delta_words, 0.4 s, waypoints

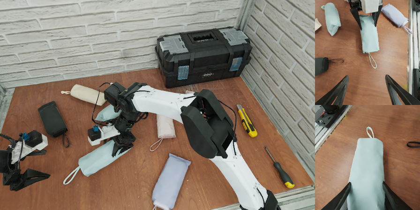R -160 639 316, -48 76 -45, -60 9 79, 56. L -338 570 235, 58 77 26, 45 -4 -89, 81. Camera 701, 0 78 63, 100 0 0

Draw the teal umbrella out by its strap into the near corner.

R right 9 up 39 away 9 tipaway 1 tipleft 5 close 40 L right 8 up 7 away 1 tipaway 2 tipleft 1 close 1
